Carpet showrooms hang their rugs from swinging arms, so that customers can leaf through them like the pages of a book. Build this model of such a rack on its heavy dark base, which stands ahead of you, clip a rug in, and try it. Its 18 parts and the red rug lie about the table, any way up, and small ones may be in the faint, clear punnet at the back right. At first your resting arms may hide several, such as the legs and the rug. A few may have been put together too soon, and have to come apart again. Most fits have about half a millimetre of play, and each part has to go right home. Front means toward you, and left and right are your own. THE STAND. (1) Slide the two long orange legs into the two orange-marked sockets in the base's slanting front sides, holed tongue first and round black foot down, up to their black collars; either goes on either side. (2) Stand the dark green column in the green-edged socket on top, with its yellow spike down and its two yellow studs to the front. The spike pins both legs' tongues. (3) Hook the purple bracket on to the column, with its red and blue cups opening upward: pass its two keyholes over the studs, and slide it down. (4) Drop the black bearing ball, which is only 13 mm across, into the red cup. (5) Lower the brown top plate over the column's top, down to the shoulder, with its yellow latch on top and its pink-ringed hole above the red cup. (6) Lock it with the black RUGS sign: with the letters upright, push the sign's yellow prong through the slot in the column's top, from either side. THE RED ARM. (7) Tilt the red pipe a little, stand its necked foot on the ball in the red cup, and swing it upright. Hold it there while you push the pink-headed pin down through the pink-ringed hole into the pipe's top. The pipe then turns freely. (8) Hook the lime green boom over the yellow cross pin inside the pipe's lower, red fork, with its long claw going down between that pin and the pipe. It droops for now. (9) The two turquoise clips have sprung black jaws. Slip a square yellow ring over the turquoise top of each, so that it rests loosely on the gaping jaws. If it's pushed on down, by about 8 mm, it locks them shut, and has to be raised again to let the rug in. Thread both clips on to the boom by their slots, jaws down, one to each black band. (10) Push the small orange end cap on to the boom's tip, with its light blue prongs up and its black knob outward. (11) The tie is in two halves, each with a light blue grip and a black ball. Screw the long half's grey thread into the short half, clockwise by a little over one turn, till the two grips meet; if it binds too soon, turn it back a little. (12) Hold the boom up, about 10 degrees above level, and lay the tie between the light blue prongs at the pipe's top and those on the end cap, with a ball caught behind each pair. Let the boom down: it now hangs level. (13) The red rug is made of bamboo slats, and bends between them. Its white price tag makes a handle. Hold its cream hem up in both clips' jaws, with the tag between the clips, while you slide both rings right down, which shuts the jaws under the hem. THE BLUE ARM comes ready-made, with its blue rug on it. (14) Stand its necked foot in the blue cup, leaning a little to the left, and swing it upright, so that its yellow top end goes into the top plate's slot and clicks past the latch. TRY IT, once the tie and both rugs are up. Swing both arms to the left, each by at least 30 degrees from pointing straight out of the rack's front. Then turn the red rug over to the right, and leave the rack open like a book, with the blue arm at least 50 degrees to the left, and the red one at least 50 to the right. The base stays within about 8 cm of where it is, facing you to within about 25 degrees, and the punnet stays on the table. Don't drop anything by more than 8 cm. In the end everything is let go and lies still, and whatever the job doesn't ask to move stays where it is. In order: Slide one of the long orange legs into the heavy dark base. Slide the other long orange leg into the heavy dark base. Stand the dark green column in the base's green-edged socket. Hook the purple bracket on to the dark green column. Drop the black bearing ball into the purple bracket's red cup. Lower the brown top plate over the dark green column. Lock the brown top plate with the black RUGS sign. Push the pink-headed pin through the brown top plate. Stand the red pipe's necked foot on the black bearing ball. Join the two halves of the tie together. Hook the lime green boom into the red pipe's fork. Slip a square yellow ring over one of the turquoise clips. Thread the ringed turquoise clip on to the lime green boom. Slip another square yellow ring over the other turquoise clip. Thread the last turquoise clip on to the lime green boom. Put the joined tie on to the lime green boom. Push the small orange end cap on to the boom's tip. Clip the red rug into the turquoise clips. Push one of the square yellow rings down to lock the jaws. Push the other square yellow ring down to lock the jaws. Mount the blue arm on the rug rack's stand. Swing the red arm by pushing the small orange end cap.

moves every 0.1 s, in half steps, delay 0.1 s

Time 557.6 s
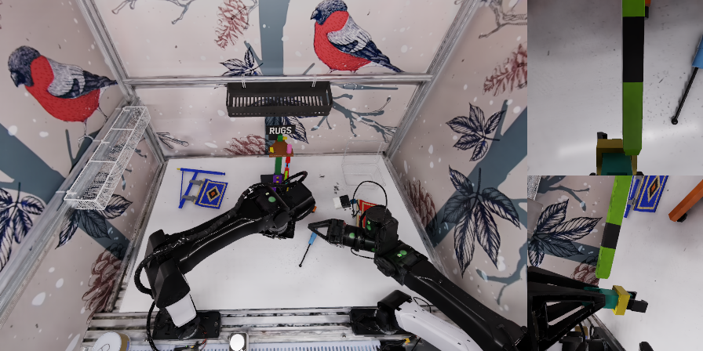C549 R533662337412529538540588527026 L508668339504594533599502483016

L505498504
hold
hold
hold
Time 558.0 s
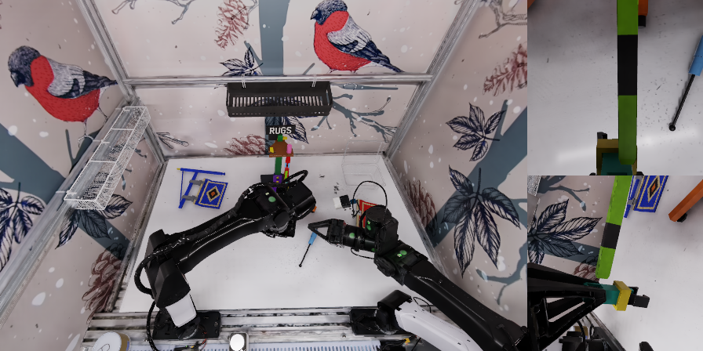C549 R533662337412529538540588527026 L508668340505594535599501483016

hold
L502502501
L506502505499496502490
L509502509
L510502511499494502490
L504502506499494502490
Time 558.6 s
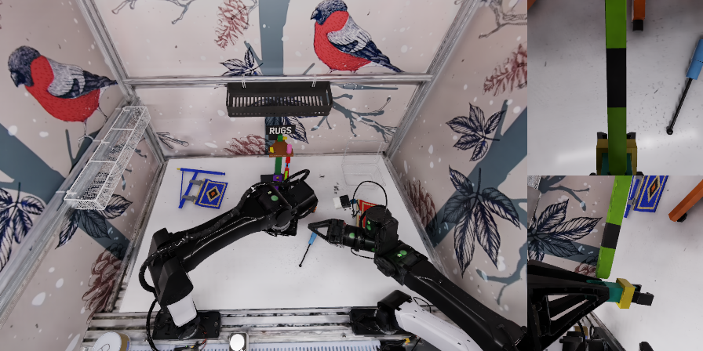C549 R533662337412529538540588527026 L510668341505593536599502483016

hold
L495500498
L495500498
L495500498
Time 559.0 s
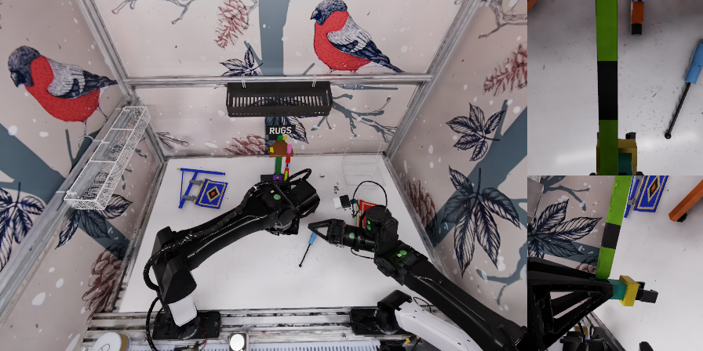C549 R533662337412529538540588527026 L511668342504593536599502484016

L495500498
L496500498
hold
hold
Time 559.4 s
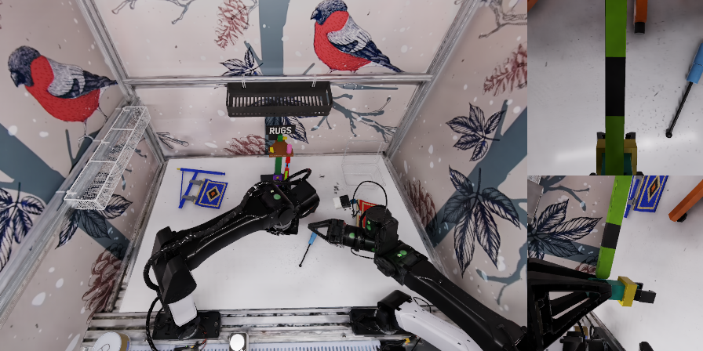C549 R533662337412529538540588527026 L510668342503593535599502485016

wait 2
L501500503
L502500505
L502500510501500498490
L501500512
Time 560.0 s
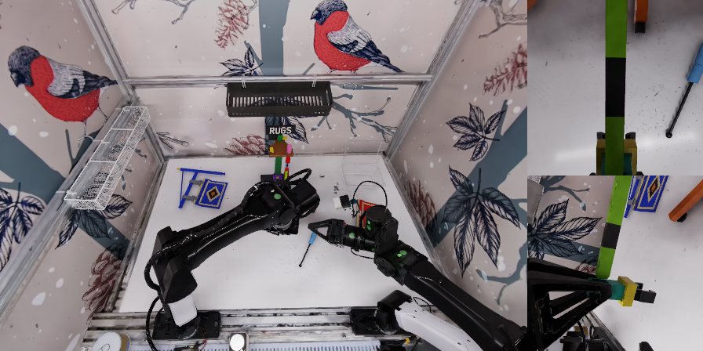C549 R533662337412529538540588527026 L510668342503594535599502486016

L501498512
L504498511
L506498511
L506498511
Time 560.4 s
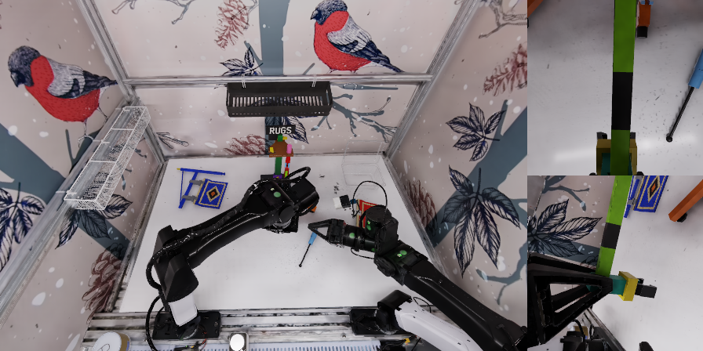C549 R533662337412529538540588527026 L510668343503593535599502487017

L506498511
L506498511
L504498511
L504498511
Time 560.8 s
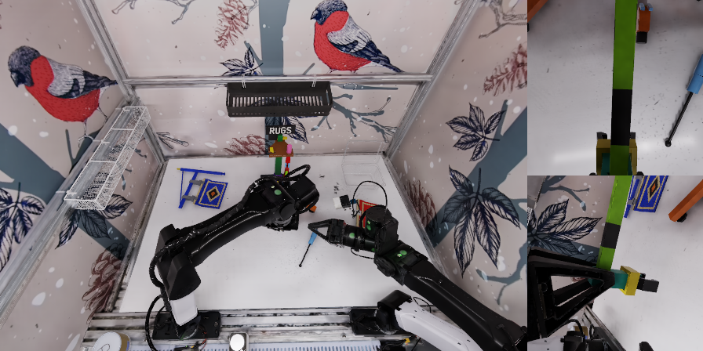C549 R533662337412529538540588527026 L510668345502593536599502488017

L504498511501506498490
L505498509501506498490
L506498507501506498490
L506498505
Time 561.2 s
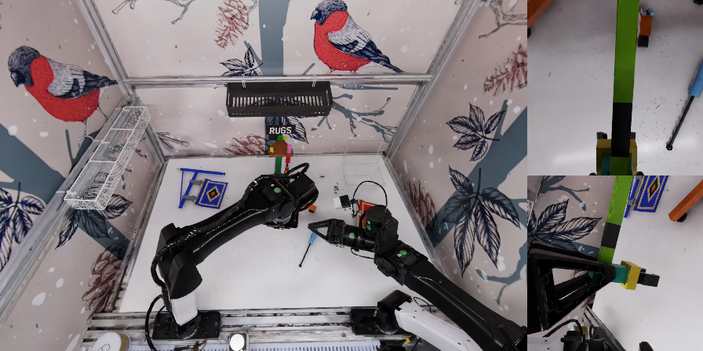C549 R533662337412529538540588527026 L510668347502593536599502488017

L507498503
L507498503
L507498503
L507498503
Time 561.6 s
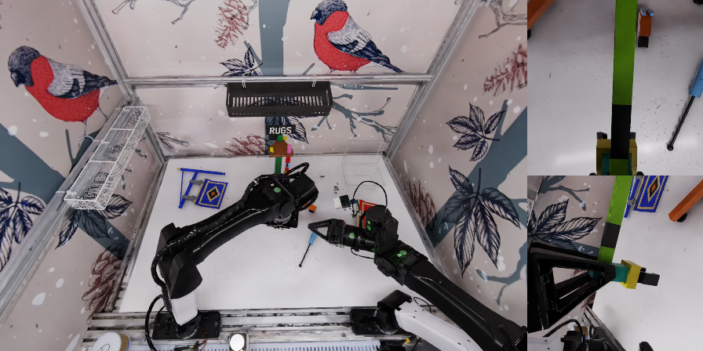C549 R533662337412529538540588527026 L510668347502593536599503487017

L506498501
L504498500
L504498500
hold
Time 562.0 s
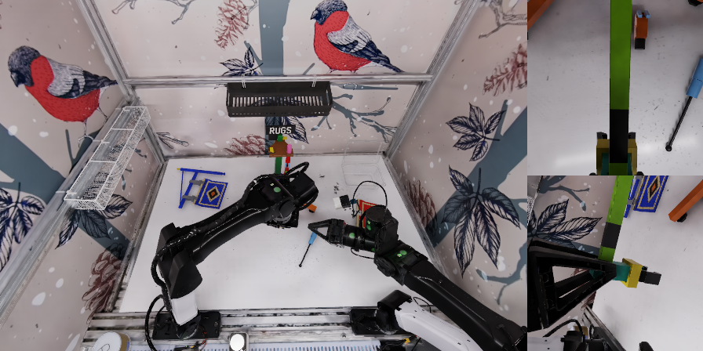C549 R533662337412529538540588527026 L511667347504593536599502486017

hold
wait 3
L500500504
L500500511497500501490
L501498513
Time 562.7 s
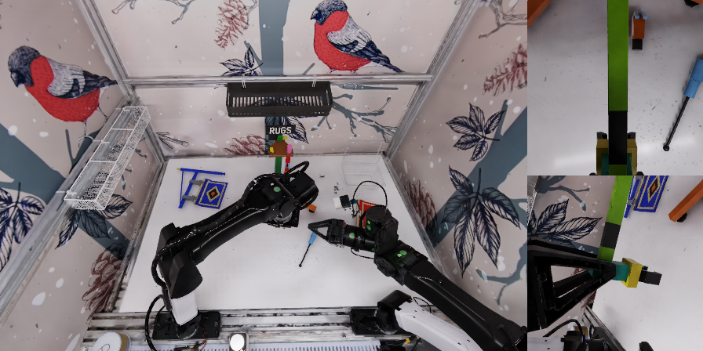C549 R533662337412529538540588527026 L511667348505593536599501485017

L498498514
L496500509496500505490
L495500506495500506490
L494500508493500506490
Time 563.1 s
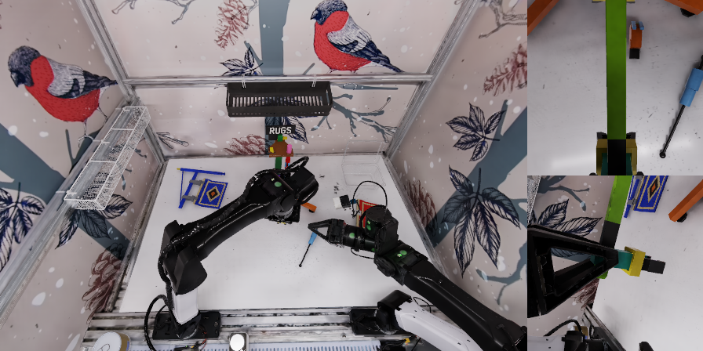C549 R533662337412529538540588527026 L512666351505593536599500486017

L492502507493502506490
L490502507493502506490
L490502507495502506490
L494500508495502506490
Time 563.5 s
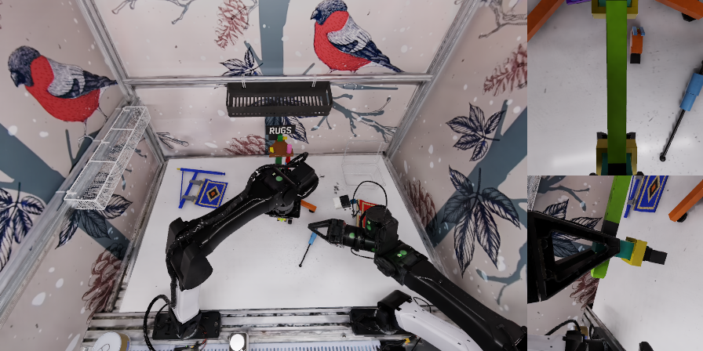C549 R533662337412529538540588527026 L512666353504594535599501486017

L495500506496502505490
L493502501496500505490
L491504496496500505490
L492504494496500505490
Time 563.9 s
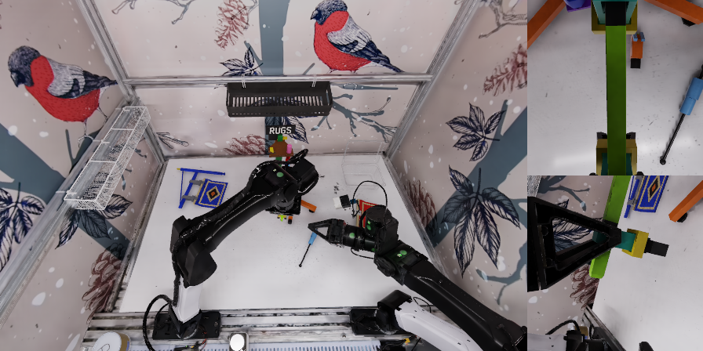C549 R533662337412529538540588527026 L513665355504594534599501486017

L494504495
L494504495
L492504494
L494504495
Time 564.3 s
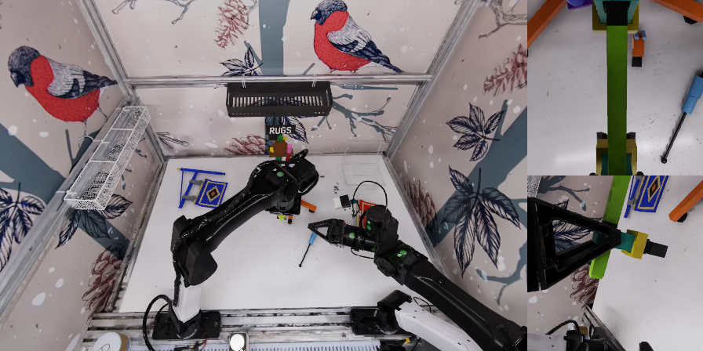C549 R533662337412529538540588527026 L512665355503594533599502486017

L495502496
L497502497
hold
hold
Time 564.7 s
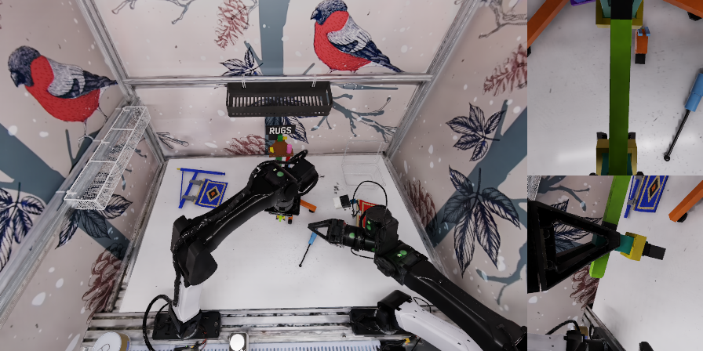C549 R533662337412529538540588527026 L512666355502595533599503486017

hold
L496500500500506500490
L488500501500510500490
L488502501500508500490
L486498502501510498490
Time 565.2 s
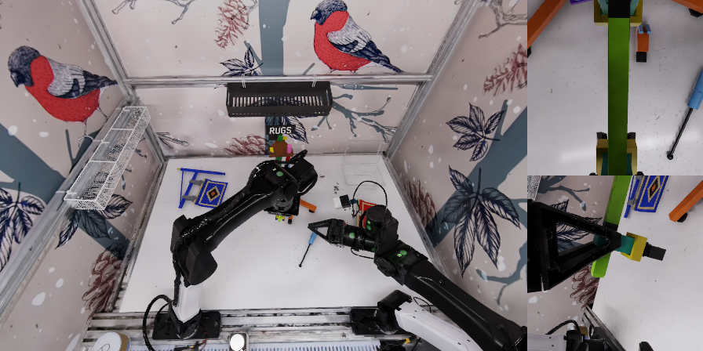C549 R533662337412529538540588527026 L511667355502595532599504483017

L484492502502512496490
L487492501502510496490
L484492502502512496490
L484492502502512496490
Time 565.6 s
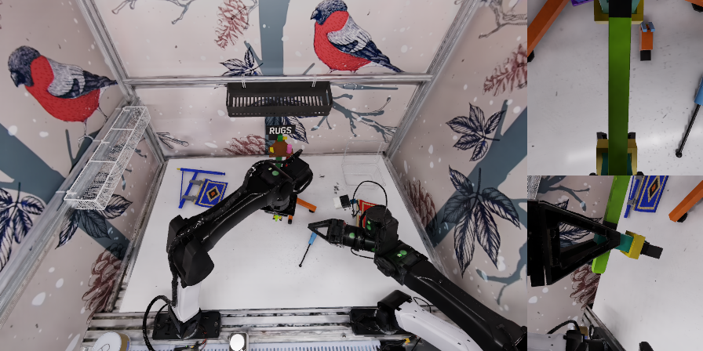C549 R533662337412529538540588527026 L509667355503595531598504479017

L487492501502510496490
L486492502503510497490
L484494502503512497490
L487494501503510497490
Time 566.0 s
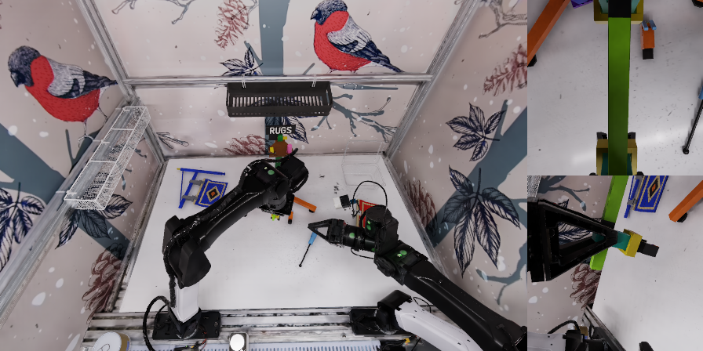C549 R533662337412529538540588527026 L507667356505595531596504474017

L491492500502508496490
L496492498
L496492498
L497494497
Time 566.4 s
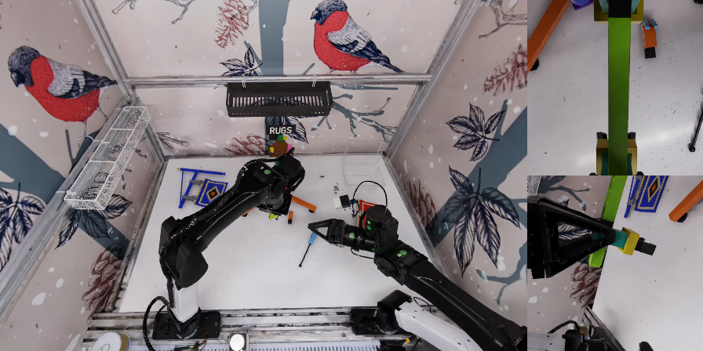C549 R533662337412529538540588527026 L506667356506595530595504470017

L497492497
L499494497
L499494497
L498494499
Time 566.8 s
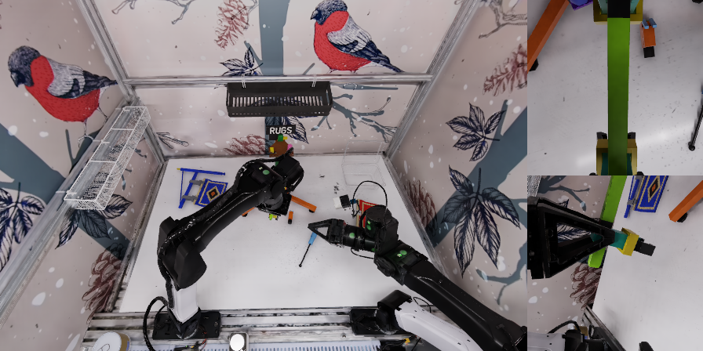C549 R533662337412529538540588527026 L506667356507595530595503470017

L500494500
L500494500
hold
hold
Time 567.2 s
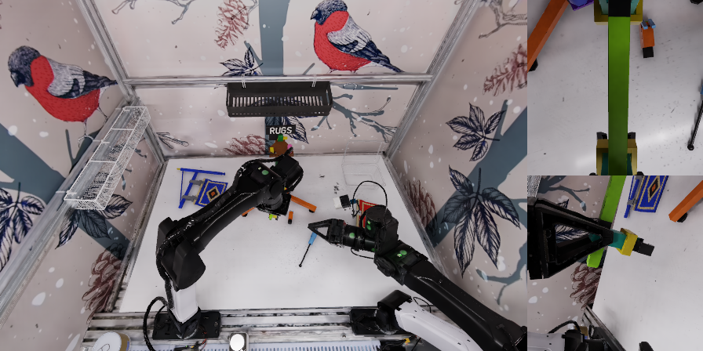C549 R533662337412529538540588527026 L506666356507595531595502470017

R502514505492506490500 L500498500502498501514
R506530511482510477500 L500496500502498501511
R510544516475514467500 L500498500502498501509
R513558515470516460500
R519570511467516457504 L499482493
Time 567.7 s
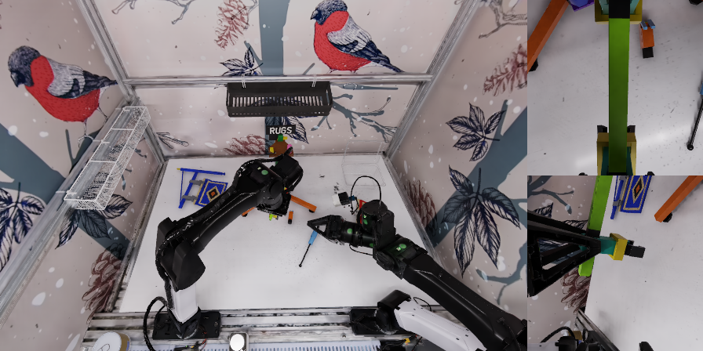C549 R533663340417538540548586518026 L506666356508595531595502470027

R522574510466518454500 L499464488500500500500
R525572509468518455500 L484440482503498499500
R524570506468516455500 L470428473
R523556502476512465500 L468448473
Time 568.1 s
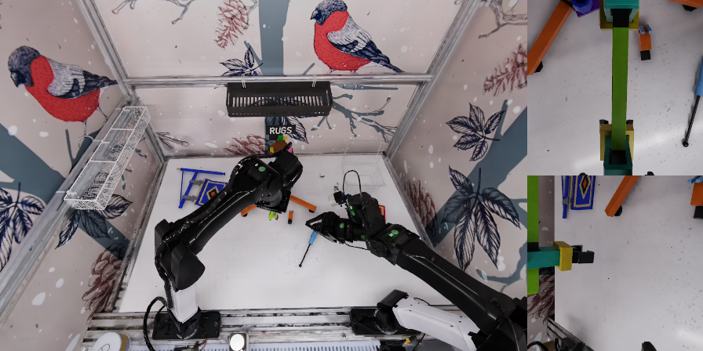C549 R534670343429560539565576501029 L505660355509594533595501470027

R522550499477512468500 L448464474504498502500
R521546496478512470500 L430480480507496503500
R518544499476512470500 L414488481510498502500
R520546500475512469500 L412490491513498499500
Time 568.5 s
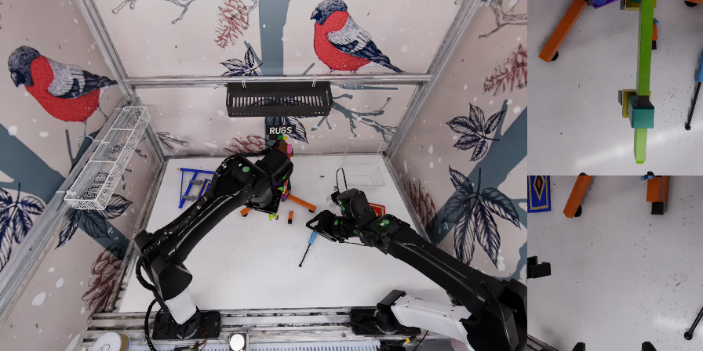C549 R536676345441573536575565490029 L497653350509593535596501471027

R522548499475512467500 L416494497516500498500
R521548496475512467500 L421502500516502498500
R522548495475512467506 L425510501516502498500
R524546495475514467505 L427516502516504498500
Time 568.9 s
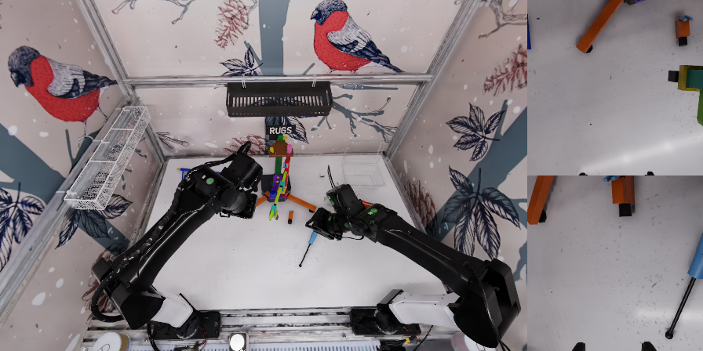C549 R537681347453583531582553480031 L480651347509590542597502475027

R527546494474514466500 L430520504515504496500
R527546494474514466500 L433522503515506496500
R527546493474514466500 L435524504516508494500
R526546490474514466500 L437526503516510494500
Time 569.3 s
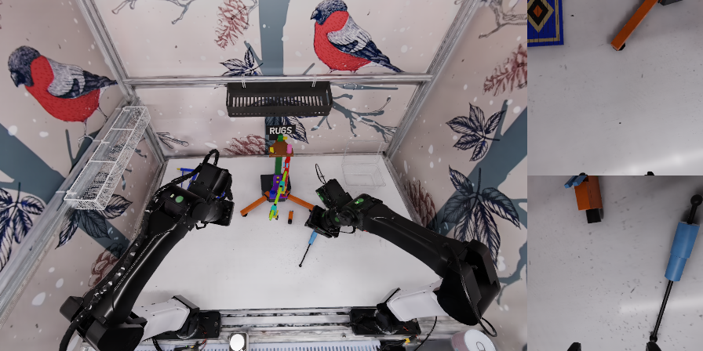C549 R538686350467591524587540470034 L465654345509587549598502478027

R529544489474514466500 L437524503518510495500
R529544489472514465500 L439522503518512495500
R530540487474512466500 L445518506515514496500
R528534482477508472500 L469512510512516497500
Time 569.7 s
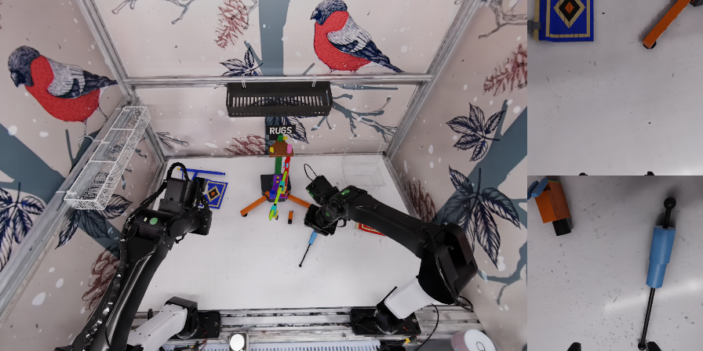C549 R539690352480596517588525461034 L450658342508583555598502482027

R530530478479508473505 L480510511511518496500
R528526477480506476505 L482510511511516496500
R524526480482506477500 L478510510509512495500
R524524480484506477500 L482506510509512495500
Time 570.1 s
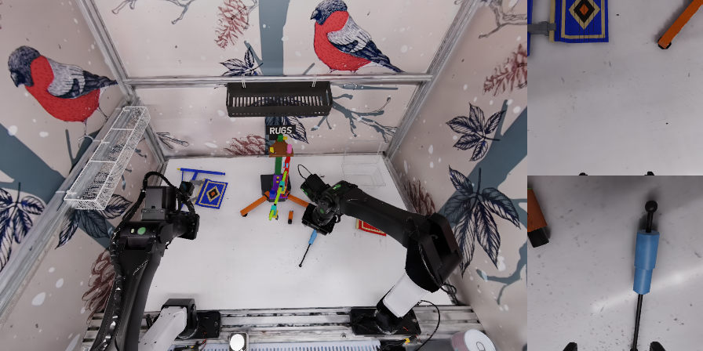C549 R540693353488599511589516456039 L443659341509580559598502482027

R525522478483504479500 L491506511508514497500
R522520479485504480500 L495506511508514497500
R522518479486504483500 L496506509506512496500
R523518478486504483500 L495504511506510496500
